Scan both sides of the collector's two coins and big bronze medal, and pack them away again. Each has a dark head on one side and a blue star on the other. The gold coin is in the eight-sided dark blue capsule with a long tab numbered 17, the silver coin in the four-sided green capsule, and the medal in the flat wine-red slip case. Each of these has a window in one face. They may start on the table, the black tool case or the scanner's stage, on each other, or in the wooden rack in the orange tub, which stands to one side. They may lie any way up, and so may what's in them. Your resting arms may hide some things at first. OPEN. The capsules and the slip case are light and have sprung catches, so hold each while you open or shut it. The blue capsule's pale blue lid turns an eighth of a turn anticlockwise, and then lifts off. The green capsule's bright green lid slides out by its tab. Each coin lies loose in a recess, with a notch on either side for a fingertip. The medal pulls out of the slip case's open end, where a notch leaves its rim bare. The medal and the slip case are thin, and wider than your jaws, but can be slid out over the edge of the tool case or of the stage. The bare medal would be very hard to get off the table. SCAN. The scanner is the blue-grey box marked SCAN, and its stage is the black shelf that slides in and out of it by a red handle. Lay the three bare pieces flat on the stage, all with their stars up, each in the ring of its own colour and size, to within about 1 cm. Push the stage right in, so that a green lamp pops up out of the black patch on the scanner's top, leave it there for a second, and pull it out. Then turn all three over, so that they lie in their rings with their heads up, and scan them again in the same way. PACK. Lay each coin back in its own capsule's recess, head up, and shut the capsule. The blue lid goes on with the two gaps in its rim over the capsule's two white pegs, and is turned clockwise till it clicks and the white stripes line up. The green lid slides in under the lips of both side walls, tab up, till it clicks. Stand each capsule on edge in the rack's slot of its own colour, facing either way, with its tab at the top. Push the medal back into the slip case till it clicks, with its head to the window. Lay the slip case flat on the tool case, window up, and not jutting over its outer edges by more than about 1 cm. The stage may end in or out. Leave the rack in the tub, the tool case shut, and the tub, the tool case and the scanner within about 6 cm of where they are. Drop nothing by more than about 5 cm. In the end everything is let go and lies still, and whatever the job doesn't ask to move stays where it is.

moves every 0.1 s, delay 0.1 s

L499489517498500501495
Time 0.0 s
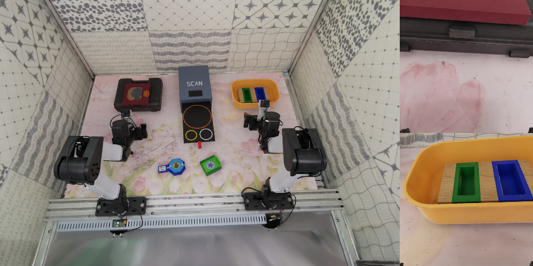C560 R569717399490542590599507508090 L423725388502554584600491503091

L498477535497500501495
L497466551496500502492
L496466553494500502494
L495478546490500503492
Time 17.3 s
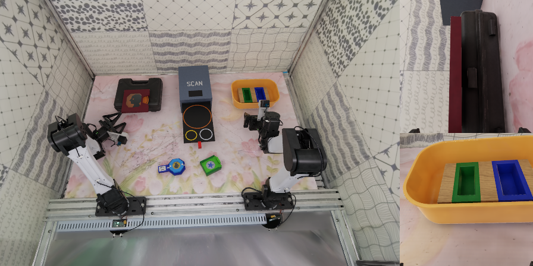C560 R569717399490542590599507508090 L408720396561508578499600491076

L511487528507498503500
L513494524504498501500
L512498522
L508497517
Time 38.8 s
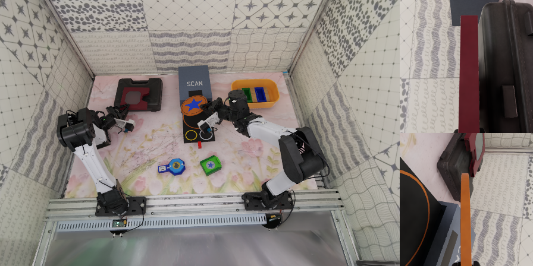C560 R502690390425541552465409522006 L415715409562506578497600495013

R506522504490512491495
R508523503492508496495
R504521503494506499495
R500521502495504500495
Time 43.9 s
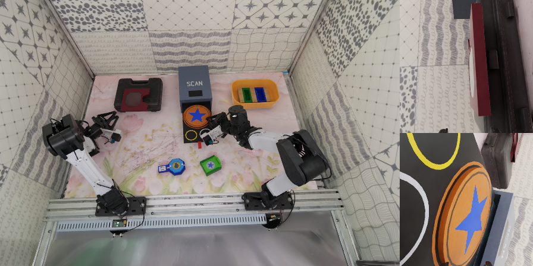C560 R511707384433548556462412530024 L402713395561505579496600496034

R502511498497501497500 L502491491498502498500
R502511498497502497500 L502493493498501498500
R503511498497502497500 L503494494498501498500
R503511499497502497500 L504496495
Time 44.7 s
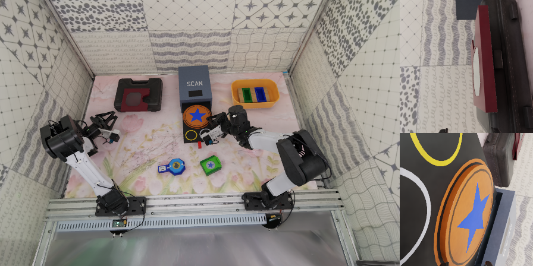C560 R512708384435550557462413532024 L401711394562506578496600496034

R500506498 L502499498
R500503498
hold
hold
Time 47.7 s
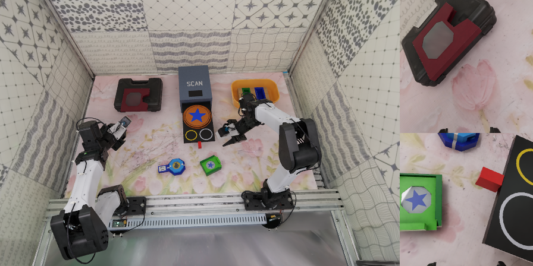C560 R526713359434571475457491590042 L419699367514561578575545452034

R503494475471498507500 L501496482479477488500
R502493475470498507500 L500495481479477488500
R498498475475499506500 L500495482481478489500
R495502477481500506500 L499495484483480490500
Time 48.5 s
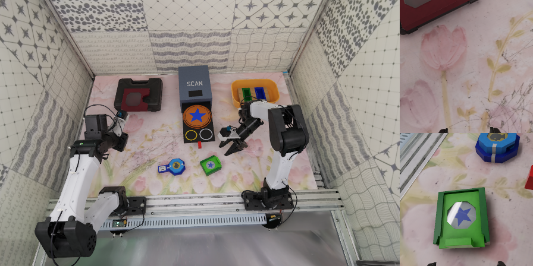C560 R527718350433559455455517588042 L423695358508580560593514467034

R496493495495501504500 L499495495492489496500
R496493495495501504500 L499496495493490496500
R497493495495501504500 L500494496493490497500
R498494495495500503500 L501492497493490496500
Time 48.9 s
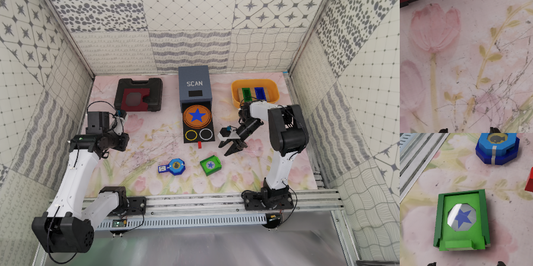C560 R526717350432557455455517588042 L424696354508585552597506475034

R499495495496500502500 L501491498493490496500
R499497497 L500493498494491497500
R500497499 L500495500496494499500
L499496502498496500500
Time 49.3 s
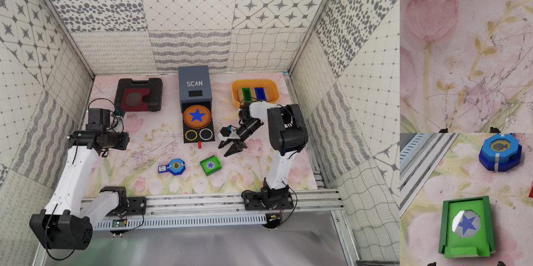C560 R526716349431554452455519587042 L425695353509588546598500481034

L498496505
L498495506
L498494507
L497494507
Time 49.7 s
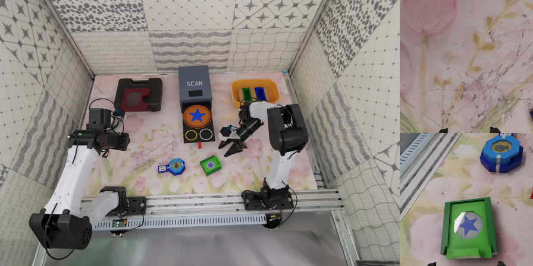C560 R526716349431554452455520587042 L425695352509589545598499482034

L498495506
L499497504
L499498503
L500498502
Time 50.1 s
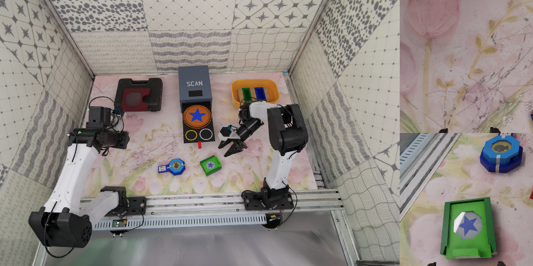C560 R526716349431554452455519587042 L424694353508589546599500483034

L500499502
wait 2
R496504496506500504500
R491508491512499508500
R487514486515500511500
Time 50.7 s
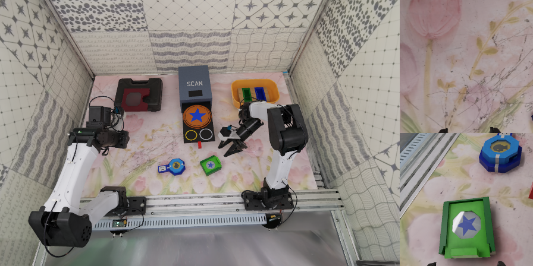C560 R525718346429554454454516588042 L424694354508588546599500484034

R484514487517500514500
R486509497514501511500
R489510502510501509500
R491511505507501507500
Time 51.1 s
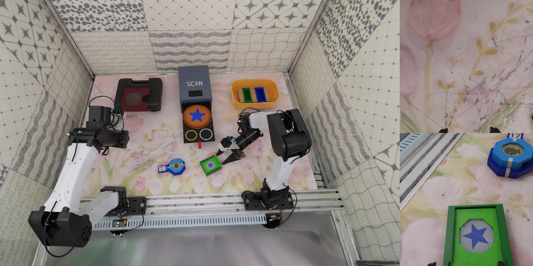C560 R523722343426552458453504588042 L424694354508588546599500484034

R493511501504501505500
R495513499501501504500
R496513498
R496513498
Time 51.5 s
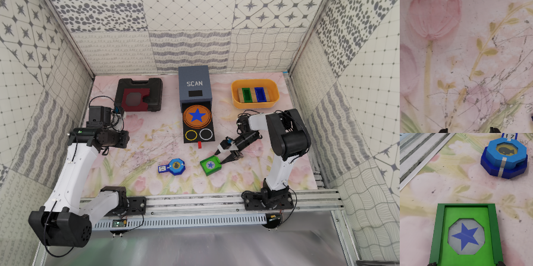C560 R522726344424551461453499588042 L424694354508588546599500483034

R497512497
R497511497
R497511497
R497509497
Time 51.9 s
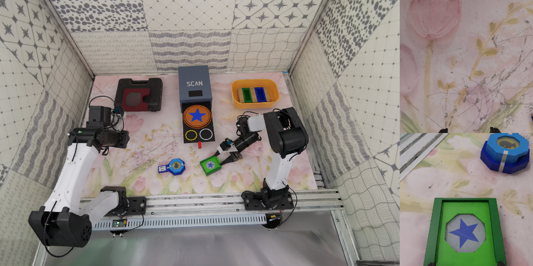C560 R522728344423551461454498589042 L424694354508588546599500483034

R497506497
R497504496
R497503496
R498503495
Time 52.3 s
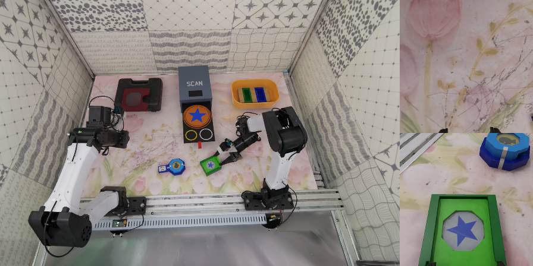C560 R521729344423551461454497589042 L424694354508588546599500483034

R498502496
R499501498
hold
hold
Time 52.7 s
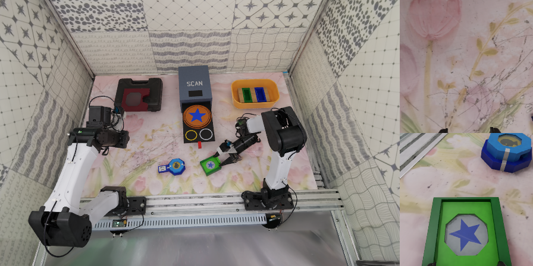C560 R521730343422549461454499589042 L424694354508588546599500483034

R500501500500500499478
R500501500500500499478
R500501500501500499488
R501501500501499499492
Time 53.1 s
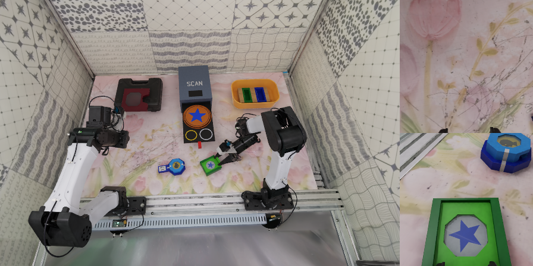C560 R521730343422549461455499589029 L424694354508588546599500483034

R501500500501499499492
R501500500501499499492
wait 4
R501485500
R502470500501500499490
R501466500
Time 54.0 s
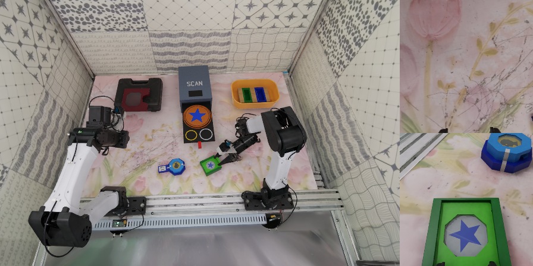C560 R521728343424551460454500589029 L424694354508588546599500483034

R501456501500505502490
R500452500498508503490
R500447500496510503490
R499457500496509503490
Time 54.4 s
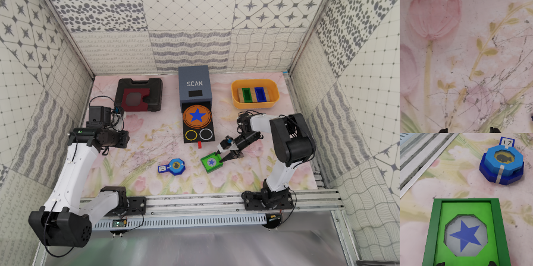C560 R522715343423554465456496590029 L424694354508588546599500483034

R498456501495510503490
R497454501494511503490
R496445503495512504490
R495453504497510505490
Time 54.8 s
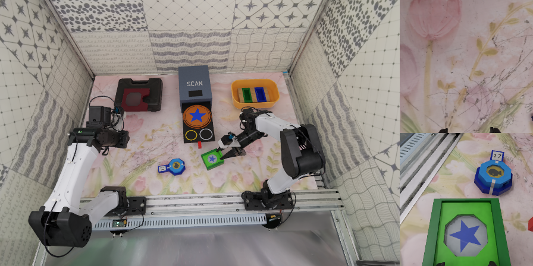C560 R522704343421555471463496593029 L424694354508588546599500483034

R487456505496513505490
R479459505495516506490
R476460507497516506490
R468466512498520507490
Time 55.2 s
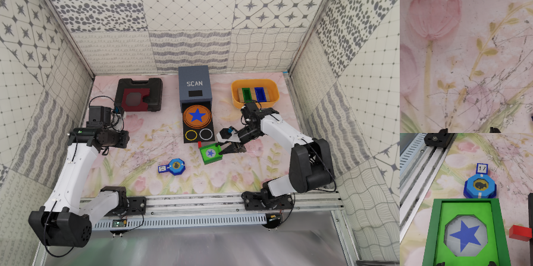C560 R518695343419554478473497596029 L424694354508588546599500483034

R462475517497524506490
R466483519497521506490
R462481525500523507490
R458479531502524507490
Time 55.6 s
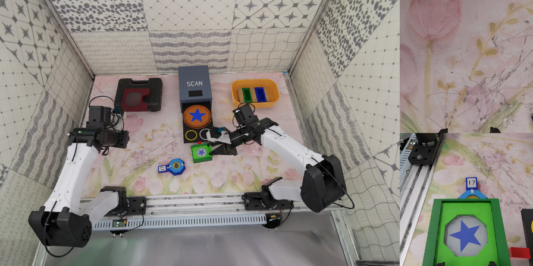C560 R509694342417555489489503599029 L424694354508588546599500483034

R458479529504523507490
R455476529505524509490
R454476533506526509490
R456478532506525509490
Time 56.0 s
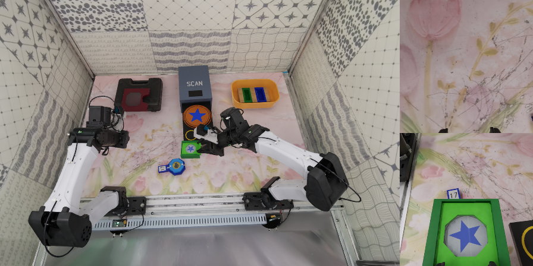C560 R497695344419558503507504600029 L424694354508588546599500483034

R455476533506526510490
R453470536508527511490
R453463536509525513490
R450460537510526515490
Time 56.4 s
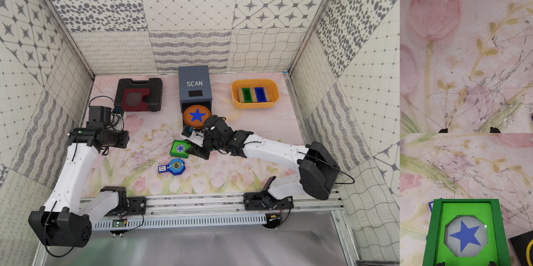C560 R484699346425563520528502596029 L424694354508588546599500483034

R449460537510527515490
R454462533509524515490
R454468532509522516490
R455473532508520516490
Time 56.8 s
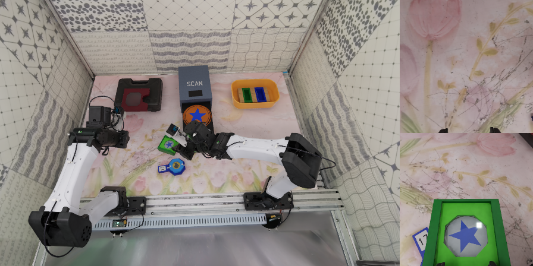C560 R474701349430564534542499591029 L424694354508588546599500483034

R452477531508518516490
R452482528508516516490
R453485527508514517490
R454487526508513518490
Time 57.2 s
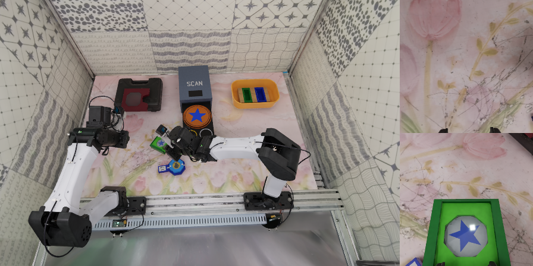C560 R464708352437564543553496585029 L424694354508588546599500483034

R462479524507510518490
R462480523507510518490
R458480522508510518490
R452487523508511518490
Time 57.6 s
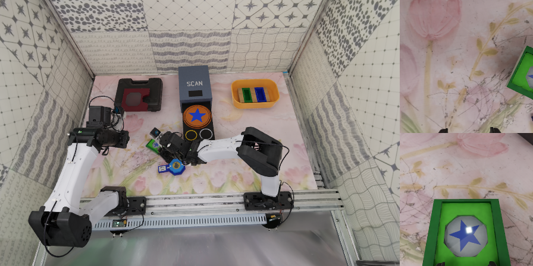C560 R457716355439563548559495581029 L424694354508588546599500483034

R461484519507509517490
R465486519506509516490
R466483520507509517490
R462482521507509517490
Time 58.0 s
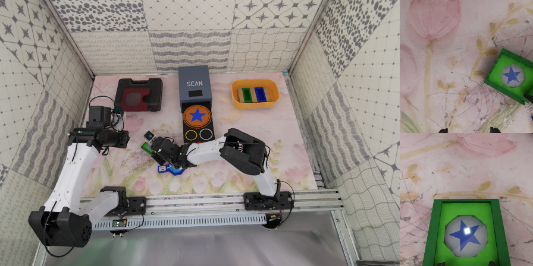C560 R450723356442563552563494578029 L424694354508588546599500483034

R464483519507508517490
R469482517506508516490
R475476516506507515490
R481480514505505514490
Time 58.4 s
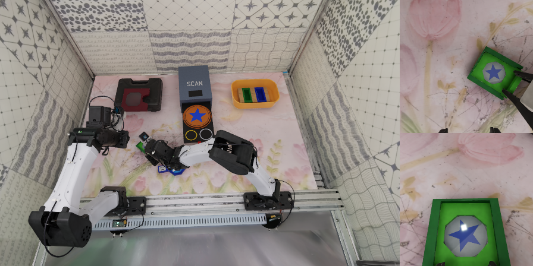C560 R443727358442560556566494575029 L424694354508588546599500483034

R484483512505504513490
R485485512504504513490
R486487512504504512490
R487490511504503511490
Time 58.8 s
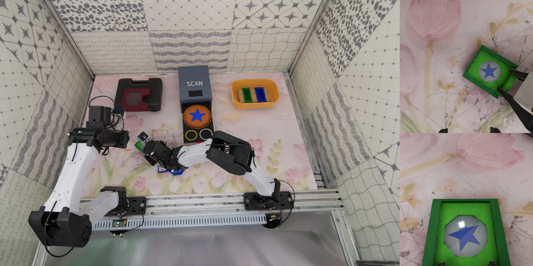C560 R442727358442558557567495574029 L424694354508588546599500483034

R487492510504503510490
R488493510503503509490
R490493509503502508490
R491492508503502508490
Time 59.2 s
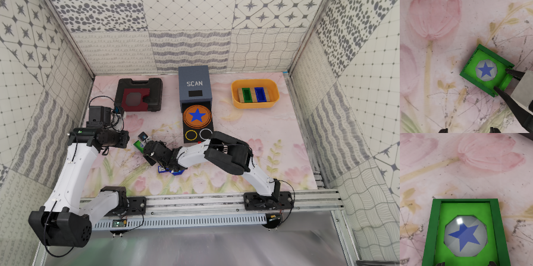C560 R441728359440556558568496573029 L424694354508588546599500483034

R492492508503502507490
R492492508503502507490
R492491508502502507490
R492491507502502507490
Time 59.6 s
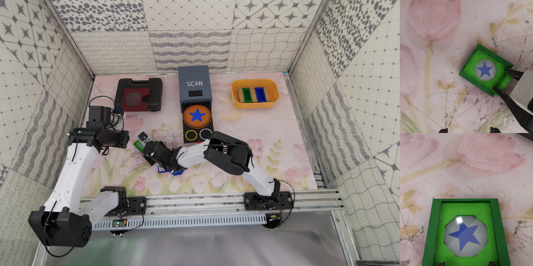C560 R441728359440555558568497573029 L424694354508588546599500483034

R493491507502502506490
R494491506502502506490
R496491506502501505490
R497490505501501504490
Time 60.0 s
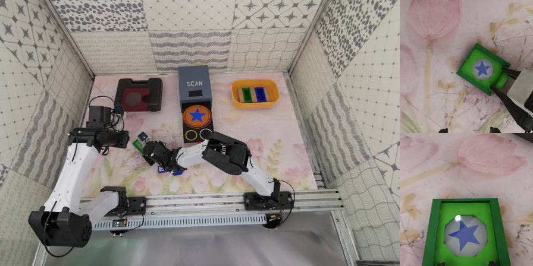C560 R440728360439553559568498573029 L424694354508588546599500483034

R497490504501501503490
R497491502501501503490
R497491502
R498492502
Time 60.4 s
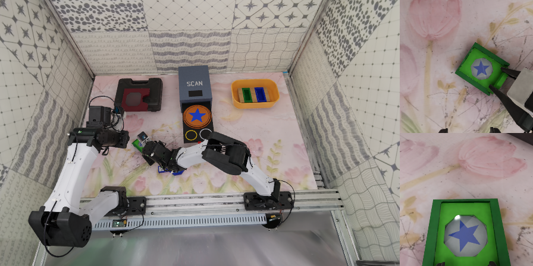C560 R439728360439553559569498573029 L424694354508588546599500483034

R498493502
R498494501
R498495501
R499496500
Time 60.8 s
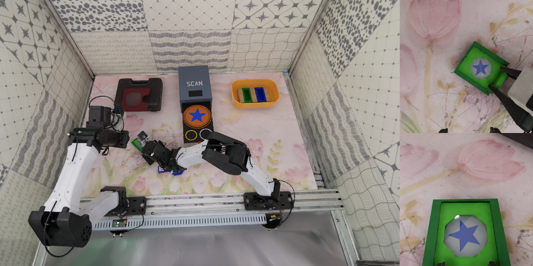C560 R439727360438552560569499572029 L424694354508588546599500483034

R500497500
R500498500
hold
R500498500
hold
R500498500
hold
R503506499500499499490 L500488504497493498510
R506515498499500497490 L501476508494486497510
R506518497 L502466512493481496516
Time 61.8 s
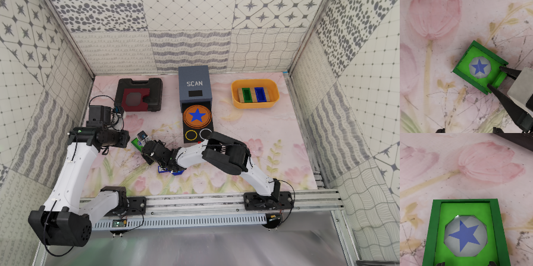C560 R438726360438551560569499572029 L425690355507589546599499487043

R506522496499499497490 L501465510491477496512
R507523497499499497490 L498474505488475495517
R507523497499499496490 L496477501487473495511
R504519498499499497490 L496486500487473496516
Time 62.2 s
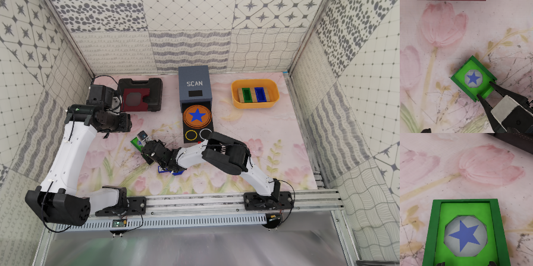C560 R438726360437549560569500572029 L426678362503591541599493508064

R500514498499499498490 L497495500486473496511
R500514498 L498509501485474496517
R501515498499499497490 L498519503484474497511
R501515498499499497490 L498532503485476497510
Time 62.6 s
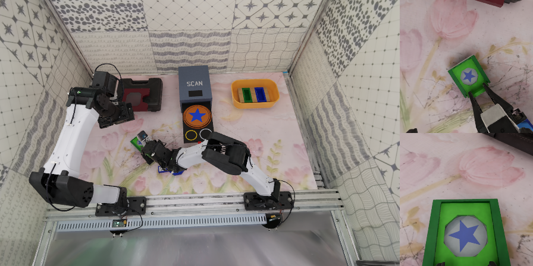C560 R438726360437549560569500572029 L426680366500596527593491534086

R501515498499499497490 L498539504486477498505
R501515498499499497490 L497536503489481498500
R501515498499499497490 L497540504490482498500
R501514498499499497490 L498543506490483498500
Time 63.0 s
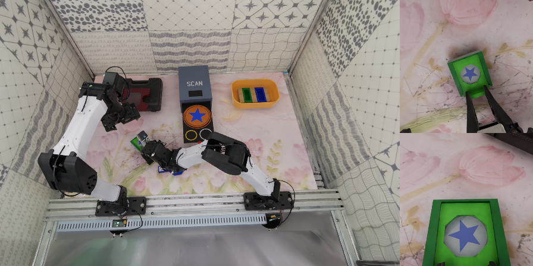C560 R438727360437550560569500572029 L426689367498598517587493549089

R501509499 L499542506491484498500
R500503499 L499544507490483498500
R500502499 L499541506491484497500
R500502499 L499539505491484497500
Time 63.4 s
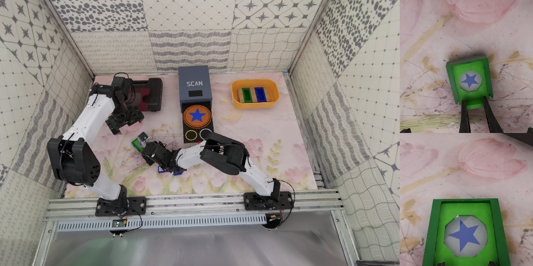C560 R438729360438550560569500572029 L427701371498600509579496561089

R500502499 L499531502493487498500
R500502499 L499526500494490498500
R500503499 L499523497495493499500
R501503499 L498522495495495499500
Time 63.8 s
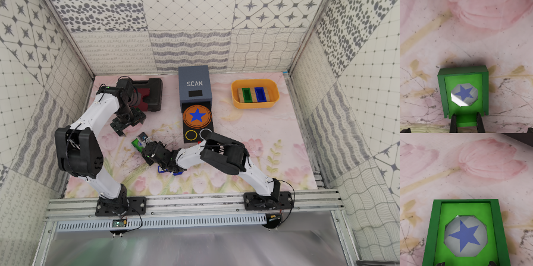C560 R438729360438550560569500572029 L427709373500600506573496569089

R501503499 L497521494495495500500
R501502499 L497519494495496500500
R501502499 L497518494495496500500
R501502499 L497518494495496500500
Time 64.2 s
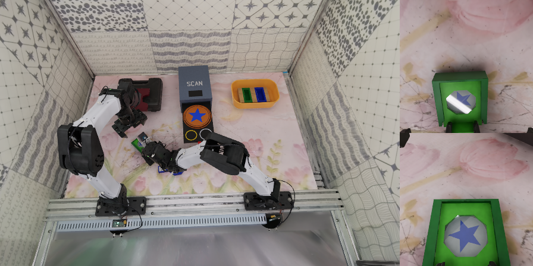C560 R438729360437550559569500573029 L427712373500600505571496570089

R501502500 L497518493495496500500
R501502500 L497516492495497500500
R501502500 L496513492495497500500
R501502499 L496510492495498500500
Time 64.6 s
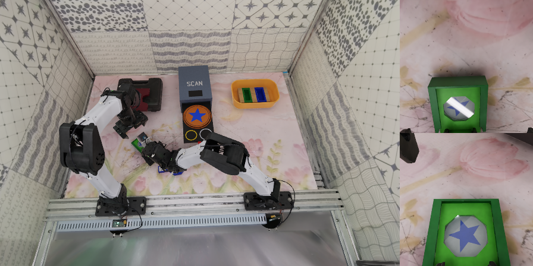C560 R438729360437551559569500573029 L427715374500600505570496571089

L496509491495498500500
L497509490495498500500
L497509490495498500500
L497507491495498500500
